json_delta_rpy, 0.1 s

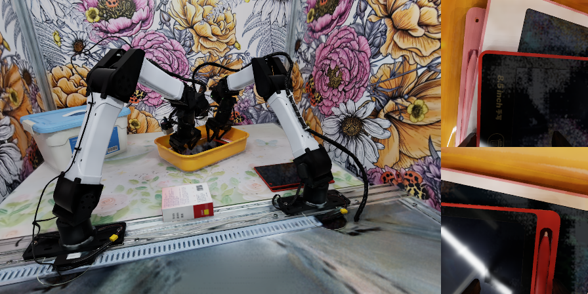R 464 -113 45, 12 33 -93, 63 -75 -19, 59. L 357 22 43, 35 4 -94, 63 -75 20, 60. Camera -489 86 411, 90 -22 -39, -23 -97 0

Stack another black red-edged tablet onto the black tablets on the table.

{"right": {"position": {"x": -3.4, "y": 2.6, "z": 16.6}, "rotation": {"roll": 1.2, "pitch": 1.0, "yaw": 0.4}}, "left": {"position": {"x": -1.2, "y": 0.2, "z": 8.4}, "rotation": {"roll": 0.1, "pitch": 0.5, "yaw": 0.0}}}
